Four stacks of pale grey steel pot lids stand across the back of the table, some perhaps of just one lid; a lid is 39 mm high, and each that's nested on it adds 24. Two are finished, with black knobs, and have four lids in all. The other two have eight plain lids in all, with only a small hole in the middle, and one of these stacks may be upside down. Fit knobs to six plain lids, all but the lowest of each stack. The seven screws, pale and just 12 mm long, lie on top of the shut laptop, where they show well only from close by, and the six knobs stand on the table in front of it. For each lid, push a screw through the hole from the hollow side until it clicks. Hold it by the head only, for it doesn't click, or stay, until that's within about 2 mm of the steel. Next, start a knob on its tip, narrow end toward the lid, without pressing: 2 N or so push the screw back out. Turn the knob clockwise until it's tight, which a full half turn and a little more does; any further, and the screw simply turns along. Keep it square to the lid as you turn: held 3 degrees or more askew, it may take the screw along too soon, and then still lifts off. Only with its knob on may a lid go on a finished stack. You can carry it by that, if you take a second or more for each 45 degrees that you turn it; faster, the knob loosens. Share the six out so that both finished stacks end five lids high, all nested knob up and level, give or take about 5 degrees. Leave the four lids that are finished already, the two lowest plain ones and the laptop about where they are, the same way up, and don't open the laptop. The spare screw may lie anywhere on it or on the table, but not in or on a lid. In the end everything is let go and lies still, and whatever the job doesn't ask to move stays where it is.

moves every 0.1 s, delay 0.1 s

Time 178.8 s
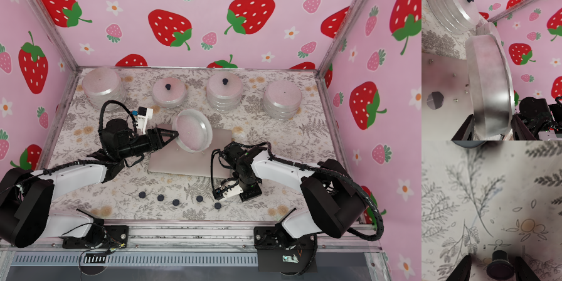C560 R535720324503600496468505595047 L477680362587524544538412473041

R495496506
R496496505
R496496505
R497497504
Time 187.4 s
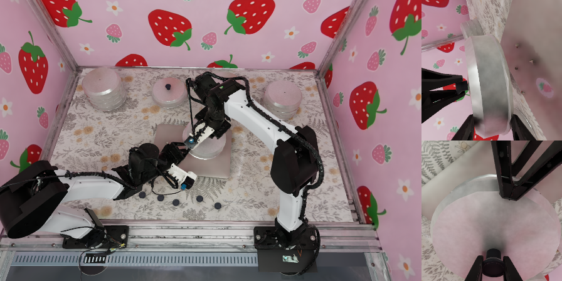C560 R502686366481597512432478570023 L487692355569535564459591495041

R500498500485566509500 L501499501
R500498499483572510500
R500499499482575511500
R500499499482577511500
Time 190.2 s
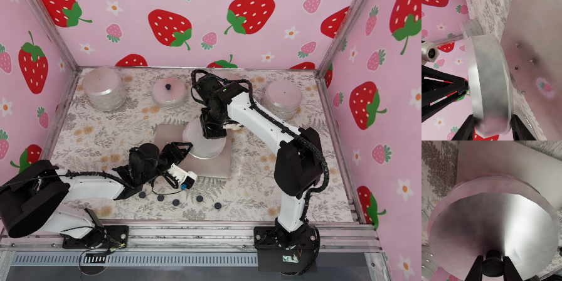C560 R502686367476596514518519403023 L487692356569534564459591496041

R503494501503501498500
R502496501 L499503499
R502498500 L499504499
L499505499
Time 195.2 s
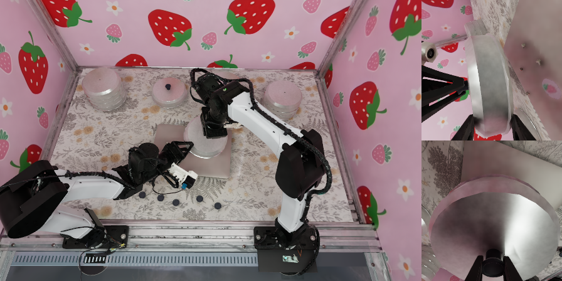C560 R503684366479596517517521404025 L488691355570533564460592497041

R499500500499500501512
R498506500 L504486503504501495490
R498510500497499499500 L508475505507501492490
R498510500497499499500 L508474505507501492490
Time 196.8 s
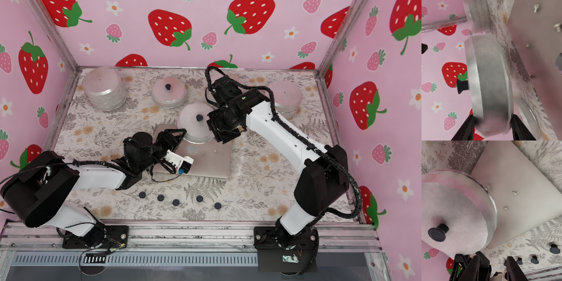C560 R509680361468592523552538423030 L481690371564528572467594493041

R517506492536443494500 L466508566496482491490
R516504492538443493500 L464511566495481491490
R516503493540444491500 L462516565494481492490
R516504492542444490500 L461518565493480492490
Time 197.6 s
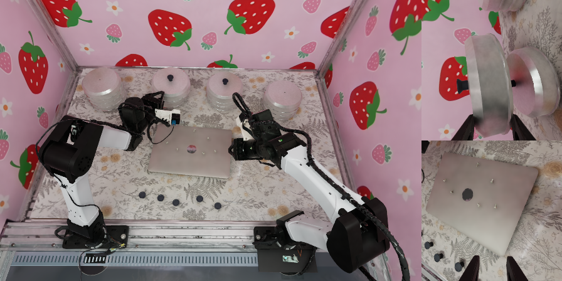C560 R525688351455581538589535531030 L460693414536523590487597480041

R513506493533460485500 L490515516495495496490
R512507493525469486500 L494517507494497498490
R506504497517480491500 L496519502494497499490
R501503498511487495500 L496518501494498500490
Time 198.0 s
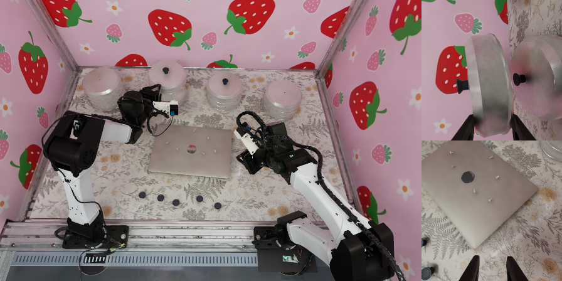C560 R531691348454577543575508566030 L457692420533521592492598480041

R497500500507492499500 L496518501494498500490
R497499502505495501500 L496518501494498500490
R497499501504496501500 L496517501495498500490
R497500501503497502500 L496512501496498500490
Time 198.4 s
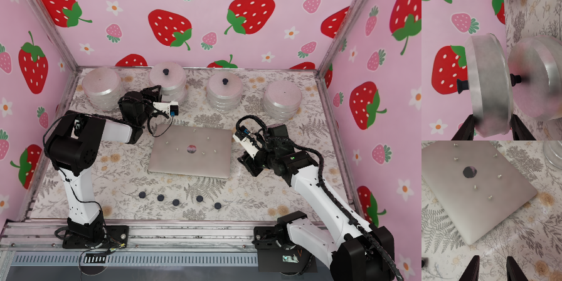C560 R531691347454577544570502571030 L457694420533524591492597478041

R497499500502498502500 L497505501
R498499501 L498499501
R499498501 L500497501
R499499500 L500497501
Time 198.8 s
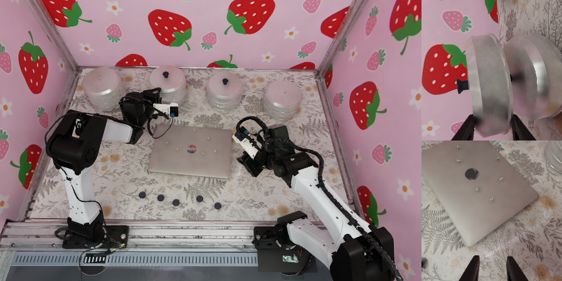C560 R530691348452575545569501573030 L457697420532527591493596474041

R500501499 L500498500
hold
hold
hold
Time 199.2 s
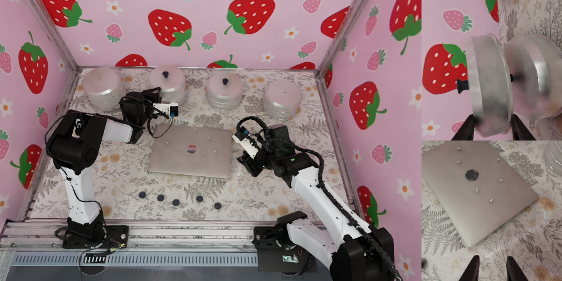C560 R530691348451575545568501573030 L457697421532527591493596474041

hold
L501496501504500500490
L501493503507500499490
L500500504508500499490
L500510503508500499490
L499521502506500500490
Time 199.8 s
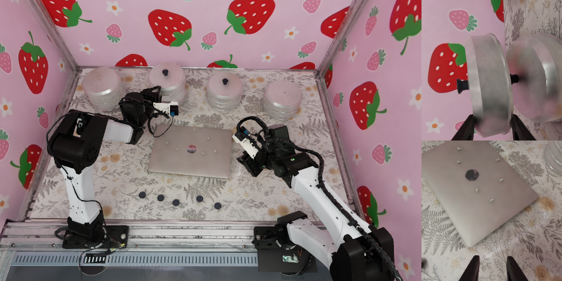C560 R530691348451575545568501573030 L457696422532522592494598479041

L499526500504500500490
L498523498
L499520497502500501490
L499515497
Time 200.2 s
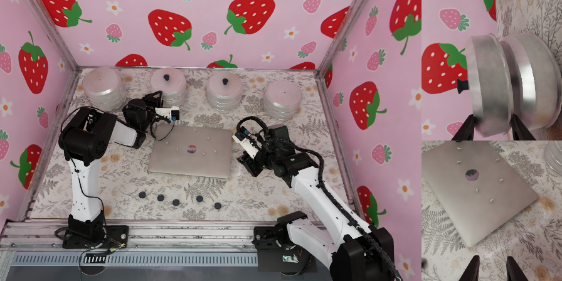C560 R530691348451575545568501573030 L457704422532521593495598480041

L498514496500500501490
L499514496499500502490
L499514495498500502490
L499512496
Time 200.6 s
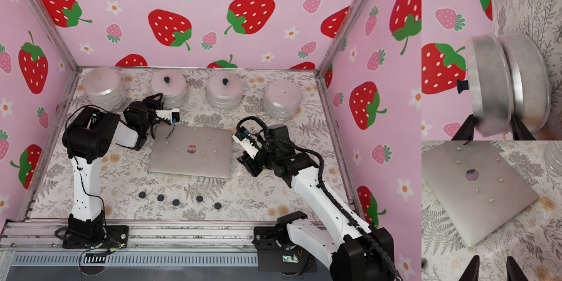C560 R530691348451575545568501573030 L457707422532521593495598480041

L499511496
L499510496
L499510496
L499510496
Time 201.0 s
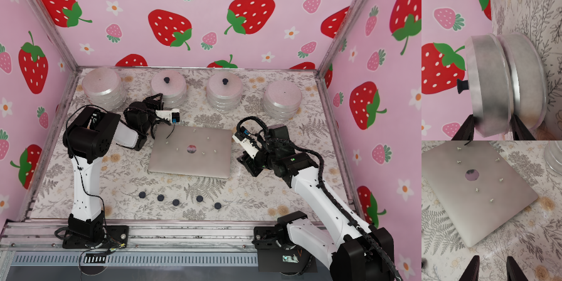C560 R530691348451575545568501573030 L457708422531521593494598480041

L499509496
L499507496
L499503497
hold
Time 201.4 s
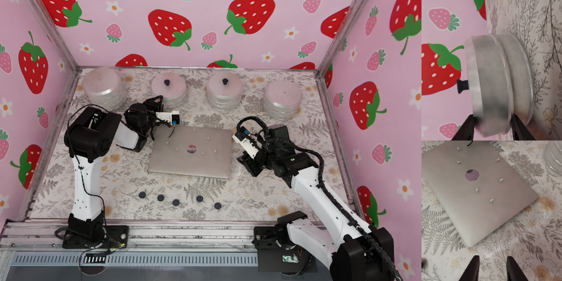C560 R530691348451575545568501573030 L456710421531523592493597478041

hold
hold
R491495508505498504500 L500499500500500500527
R482490516511496508500 L500499500500500500527
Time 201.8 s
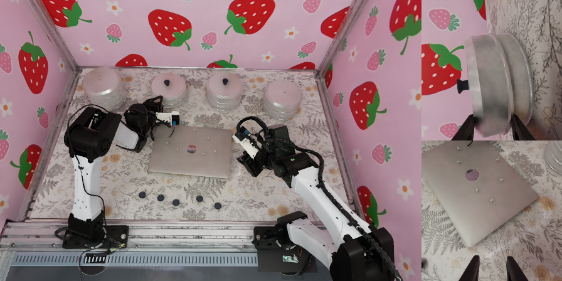C560 R530691348451575545569501573030 L456710421531522592493597479044

R470492523515494512500 L500500500500500500518
R460494526517491515500 L500503499
R455498527517490517500 L500503499
R454497527518490518500 L500502499
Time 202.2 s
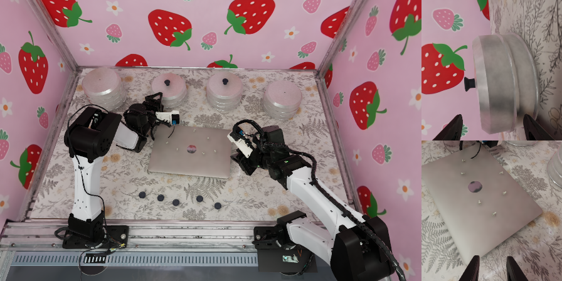C560 R524694351444567548565500576030 L456709422531520593493598481066

R454494526519490519500 L499500497499500500500
R455492525519489519500 L498497494500500500500
R456491525519489519500 L493498486498499501500
R457491524518489518500 L488496481497499501500
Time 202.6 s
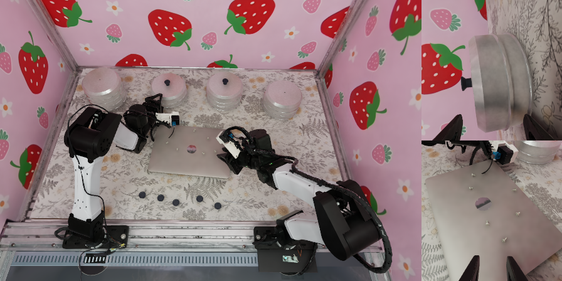C560 R512701357432556547557501582030 L456710420531522592493598479066

R459494521517489517500 L470491480495495501506
R461497518515489516500 L454492481493491501506
R470501515512492512500 L437492485491487501500
R477503513510494510500 L427491488490485501500
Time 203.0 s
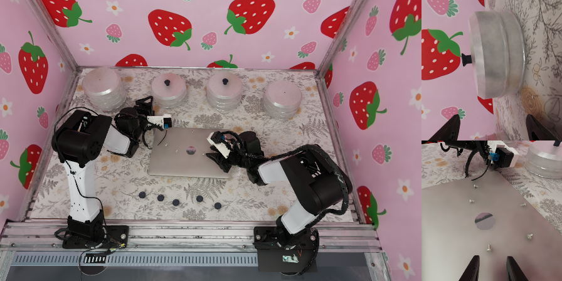C560 R503709361423546544550501587030 L445708415524526594493597475072

R485499511508497506500 L422488491491484500500
R491501509504499503500 L421487491491483499500
R493495507504499503500 L427488491492484499500
R493494507504499503500 L432489490492486498500
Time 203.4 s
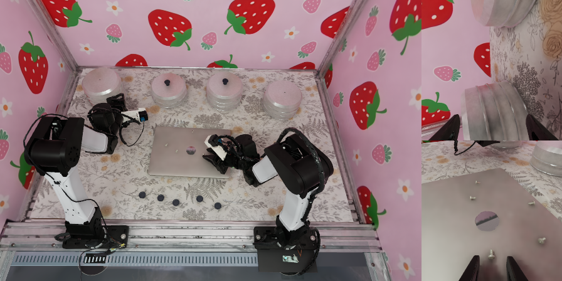C560 R500713362421543543548501588030 L417702414503531595499595469072

R494494506504499503500 L448486494496489498500
R494493506504499502500 L462481499500492499500
R494493506504499502500 L484483503501497499500
R494494506503499502500 L497485505
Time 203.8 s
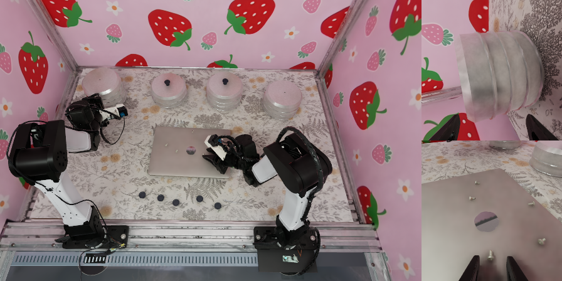C560 R500713362420543543548501588030 L398700412489534593504594466072

R495495505503499502500 L502487504
R497497502 L503488504
R498498500 L503487505
R499499499 L503487505503502499500
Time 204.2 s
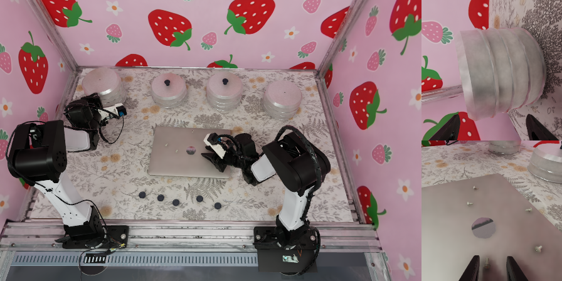C560 R499712364420540544548499588030 L397699412488535593504594465072

L503487504503502499500
L503493502
L503497501
hold
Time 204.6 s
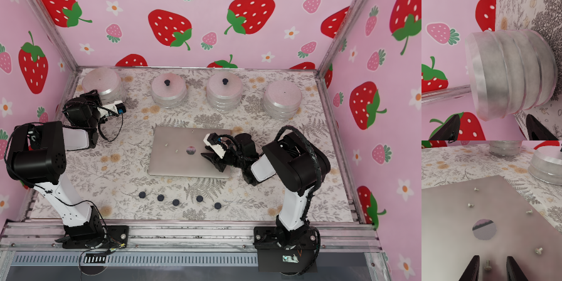C560 R499712364419540544547499588030 L398696413490533594504594467072

hold
hold
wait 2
R502511492493497495494 L499498503501499500500
R504520484486494491494 L498497506503499501500
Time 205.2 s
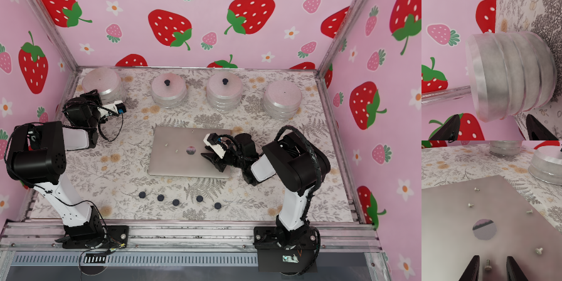C560 R499712364419540543547500588029 L398696413490533594505594467072

R504520485486492487500 L498499510503499501500
R504513489489491486500 L498504513
R504506495494493489500 L498510512
R504504498499496492500 L499517510498499500500
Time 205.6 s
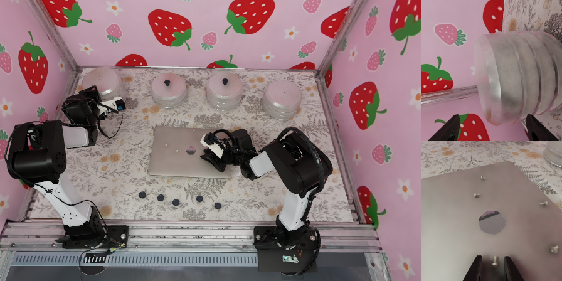C560 R498715362420550534541504591025 L398693416490529595504596471072

R504502498501498495500 L500517506
R504501500501500497500 L500515505
R505501500500500498491 L500513503
R505501499500501498491 L501513501
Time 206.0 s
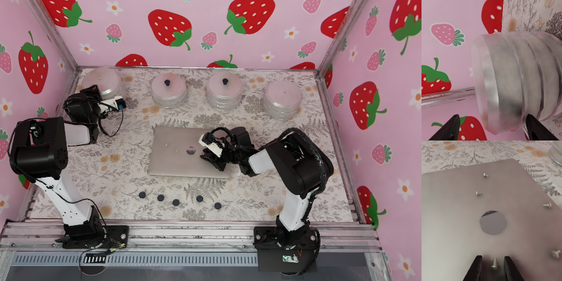C560 R497715362421552532538502592023 L397695418490530595505595470072

R504501499500501498495 L500512501
R505501499 L500512501
R505501499 L500512501
R505501499 L500510500
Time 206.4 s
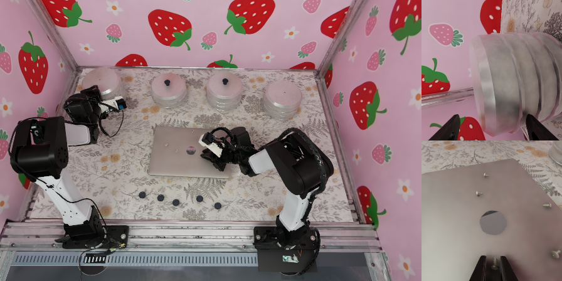C560 R497715362421552532538502592016 L398696418490531595505595470072

R504501499 L500504500
R504501499
R503501500
R502501500
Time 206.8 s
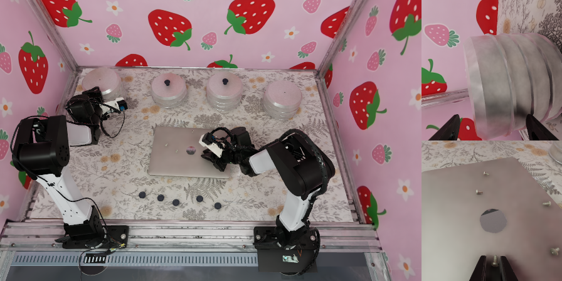C560 R498715362422553532539501592016 L398698418490531594505595469072

hold
hold
hold
R501501500499500499490 L500501500500500499484
R501501500499500499490 L500500500500500500484
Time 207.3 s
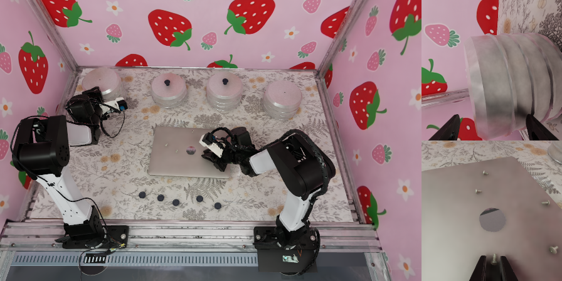C560 R498715362422553532539501592014 L398698418490531595505595469068

L500501500500500500470
L500503500500500500478
L500504499499500500489
L500504499499500500494
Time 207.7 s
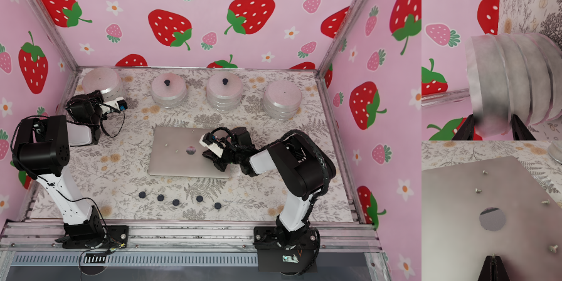C560 R499715362422554532539501592005 L398698418490531595505595470041

R499494502501500501500 L500504499499500500494
R498487503503500502500 L500504499499500500494
R497480504505500503500 L500504499499500500504
R495474506508499505500 L500504499
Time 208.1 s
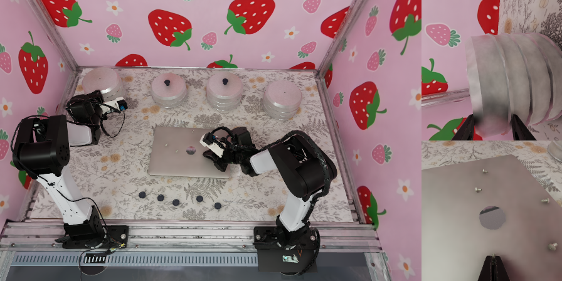C560 R499715362423554532539501592005 L398698419490530595505595470041

R495476506508499505500 L500503498
R495481505506499504500 L500502498
R495486504505499503500 L501500497500500500490
R495488503504499503500 L501497495
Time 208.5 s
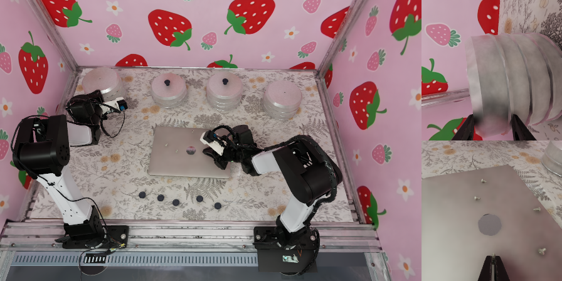C560 R499711363422552534540499592005 L398698419490530595505595470041

R495489503504499503500 L501486495502500500490
R495489503504499503500 L501475495505500500490
R495489504504499503500 L501467495506500501490
R495489504504499503500 L501460496508500501490
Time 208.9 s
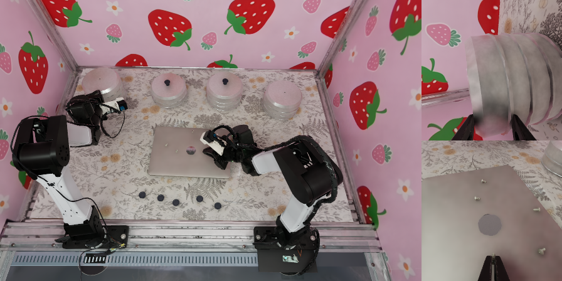C560 R499711363422552534540499592005 L398697418490530595505595470041

R495490504504499503500 L500463498508500501490
R495490503504499503500 L500469499507501501490
R496492503503499503500 L500477499506501501490
R497493502502499502500 L500479499505500501490
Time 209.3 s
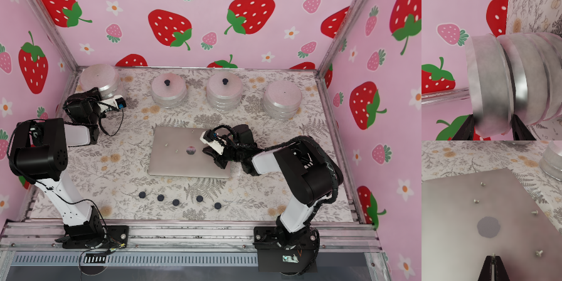C560 R499709363421550535540497592005 L398693418490527596504596473041

R498496501 L499479499505500501490
R498498500 L499479499505500501490
R498498500 L499480499505500501490
L499486500504500501490
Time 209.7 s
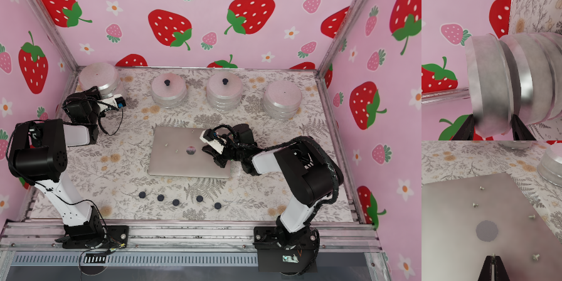C560 R498708364421549536539496592005 L398690417490526596504597475041

L499494500
hold
hold
R500502499
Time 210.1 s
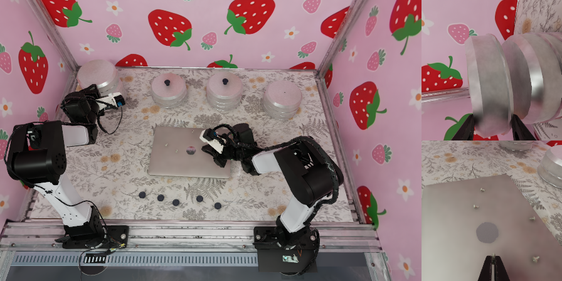C560 R498708364420548536539496592005 L398688417490524597504597477041

hold
hold
hold
hold
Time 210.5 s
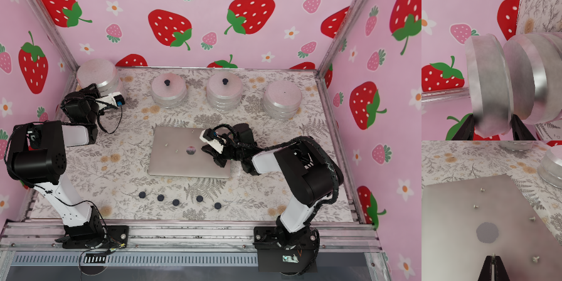C560 R498708364420548536539496592005 L398687417489522597504597478041

L501502500
L501502500
L500502500
L500502500
L500502500
L501502500
L500502500
L500502500
L500502500
L510504495497504494490
L519506491494507488490
L532497481493510475490
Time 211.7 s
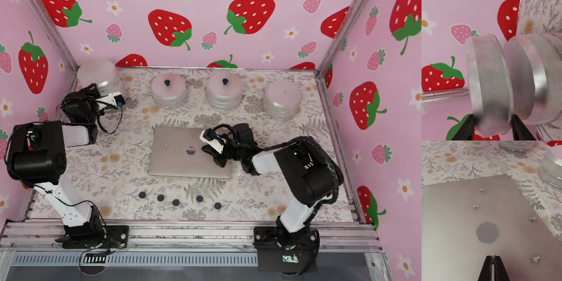C560 R498708364420548536539496592005 L399688417491523597505597477041

L543483474495511465490
R502505498498501498500 L552470469496511457490
R504509496496501497500 L556467468496511452490
R506511494492502494500 L556476466491510449490
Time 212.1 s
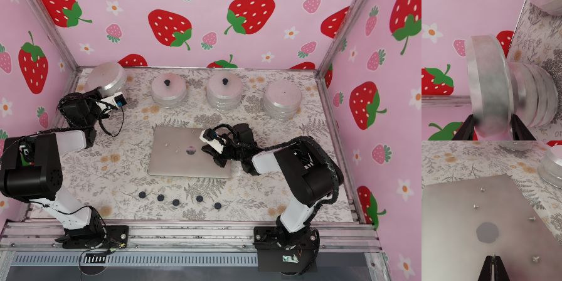C560 R498708364420549535539496592005 L409682409507527596530591472041

R508511493488503492500 L555485464487510448490
R509501494483504490500 L554492464483509448490
R508490495480505489500 L553493463481509449490
R507478496478507488500 L553494463478509450490
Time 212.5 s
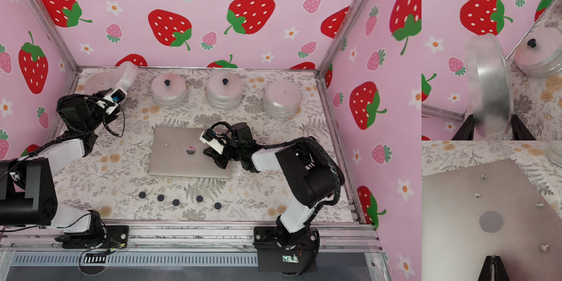C560 R499710363424558531540504591005 L425674399529526592565565461041

R508477493476507487500 L552494463476509451490
R509479489473508485500 L552496464474509452490
R510480486471508484500 L551498463472509453490
R511478484470508483500 L551498464471510455490
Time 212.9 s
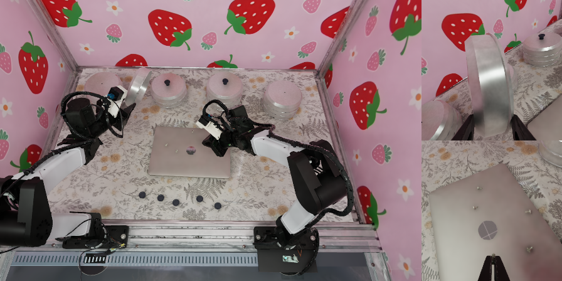C560 R499698366431568524546516587005 L440670389549526583581521446041

R511478484470508482500 L550495465472510456490
R511481484469508481500 L550496465470510459490
R512483484468508480500 L549496465469510460490
R508485488472507482500 L548498466468510462490
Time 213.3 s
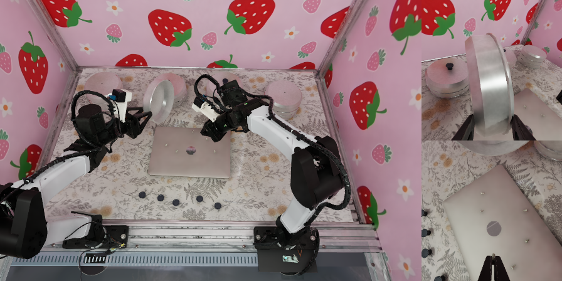C560 R498685368440579514554527580005 L455671378567526570574472439041

R504485492475507484500 L548501467466510463490
R492498500484505490500 L546506468465510467490
R482509508492504495500 L543511471465510470490
R479524505495503497500 L531518478468506478490
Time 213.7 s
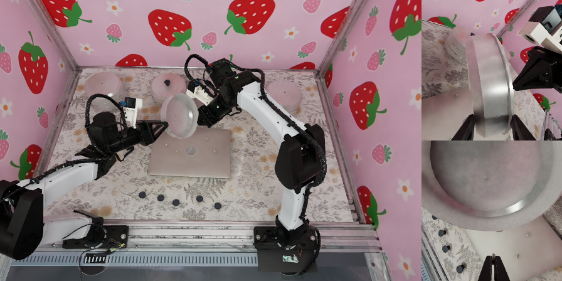C560 R494678372447585505560534572005 L469674368581523554552431450041

R478530505496502498500 L521520484471502485490
R483527501496502498500 L511510492482500490490
R490524497495502498500 L506502496491500494490
R496517496495502498500 L503499499496500496490
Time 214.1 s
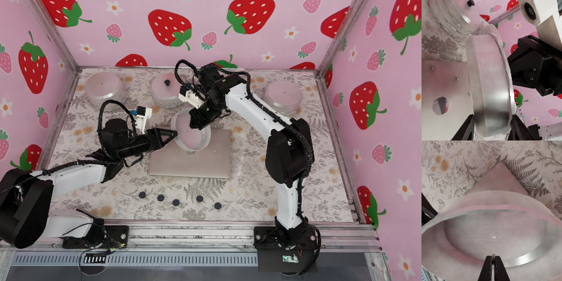C560 R488684373448585502561536570005 L476680363586525545541413471041

R500514496496501498500 L502499499
R500512497496501498500 L502499499
R501512496497500498500 L502500498
R501512496497500498500 L502500498
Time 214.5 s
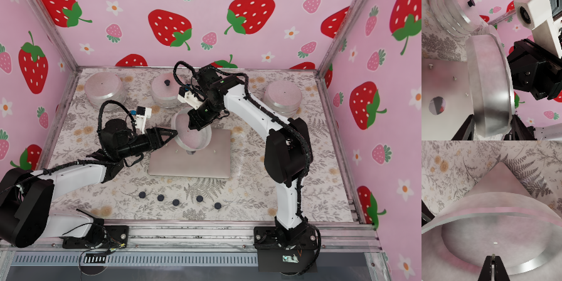C560 R487685373448585501562537569005 L476680363586524545539412473041

R501511496497500498500 L502501498
R501510497497500498500 L501501498
R500506497
R500503498
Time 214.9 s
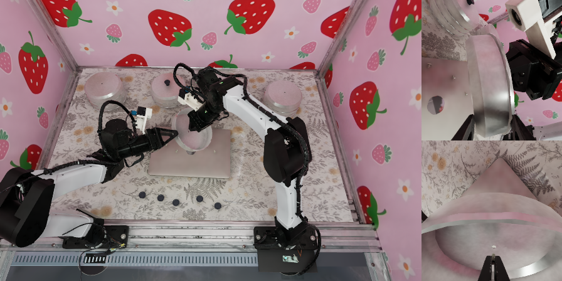C560 R488688372449586500562537569005 L476680363586524545538412473041

R501501498
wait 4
R500500499
R500501499
R499502500
R498503500
R497503500
R497504500
R497505501499499499500
R497506502
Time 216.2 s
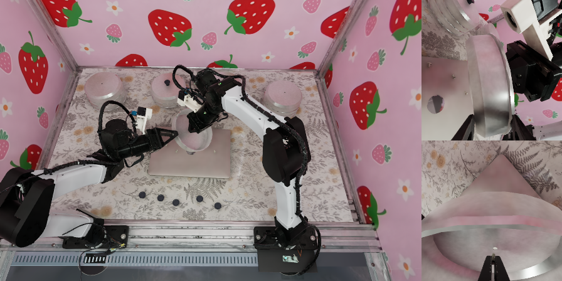C560 R487689372450586498563538568005 L476680362586524544538412473041

R497505502
R497500503
R497498503 L501497501
R497498503 L501497501
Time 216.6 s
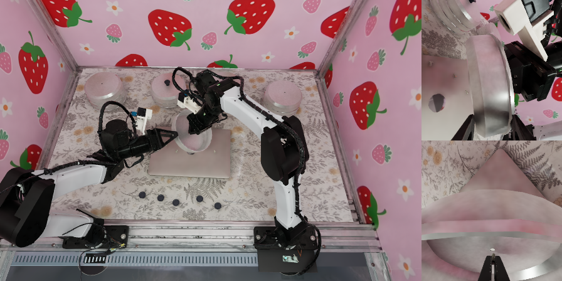C560 R487691371451587497563538567005 L476681362586524544538411474041

R496498503 L501497501
R497498503 L501497501
R497498503 L501497501
R497498503 L501497501
R497498503 L501497501
R497498502 L501497501
R498498502 L501497501
R499499501 L501497501
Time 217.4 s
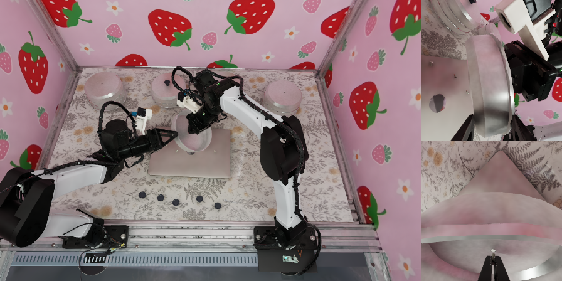C560 R487691372450587497563538568005 L476681362586524545539412474041

L501497501
L501497501
L501497501
L501497501
L501497501
hold
